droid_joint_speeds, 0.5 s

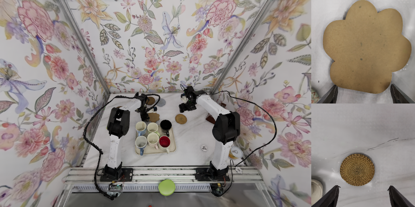R joints 15 117 103 -62 0 -1, 434 -189 112, 22 6 -97, 26 -96 0, 78. L joints -18 130 102 -56 13 59, 427 137 18, 4 -24 -97, -97 -23 2, 77. Camera -62 60 793, 64 0 -77, 0 -100 0

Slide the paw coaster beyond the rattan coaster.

[0.00, 0.00, 0.00, 0.00, 0.00, 0.00, 0.18, -0.23, 0.15, 0.22, 0.02, 0.01, -0.47, 0.19]
